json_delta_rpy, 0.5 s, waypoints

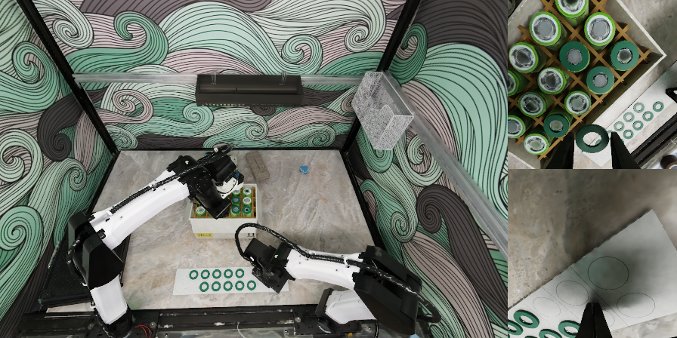R 122 -126 16, 10 12 -99, -63 -76 -16, 0. L 280 18 196, 15 -19 -97, -73 -68 2, 31. Camera -117 -58 865, 65 -4 -76, -3 -100 2

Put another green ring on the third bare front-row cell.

{"right": {"position": {"x": -9.1, "y": -14.7, "z": -11.0}, "rotation": {"roll": -3.0, "pitch": 2.0, "yaw": 0.0}}, "left": {"position": {"x": 14.0, "y": -1.7, "z": -7.8}, "rotation": {"roll": 1.8, "pitch": 0.4, "yaw": 0.6}, "grip": 0.31}}
